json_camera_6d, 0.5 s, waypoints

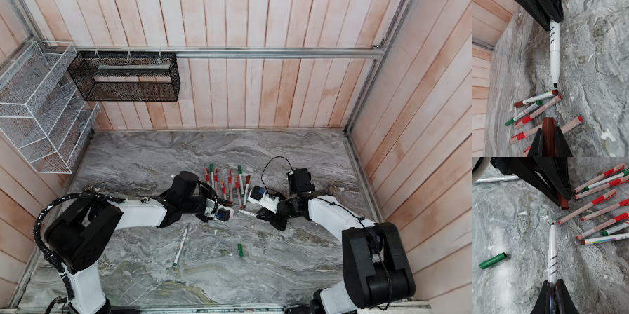R 79 188 879, -66 31 68, 31 -72 63, 9. L -36 159 921, 78 10 62, -19 98 9, 12. Camera 878, 0 -64 -77
{"right": {"position": [0.079, 0.188, 0.879], "rotation": [-0.683, -0.625, -0.378, 0.308, -0.716, 0.627], "gripper": 0.009}, "left": {"position": [-0.036, 0.159, 0.921], "rotation": [0.593, 0.187, -0.783, -0.194, 0.977, 0.087], "gripper": 0.012}}

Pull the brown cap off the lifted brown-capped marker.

{"right": {"position": [0.079, 0.187, 0.880], "rotation": [-0.681, -0.624, -0.383, 0.310, -0.720, 0.620], "gripper": 0.000}, "left": {"position": [-0.038, 0.163, 0.906], "rotation": [0.555, 0.198, -0.808, -0.216, 0.972, 0.090], "gripper": 0.000}}
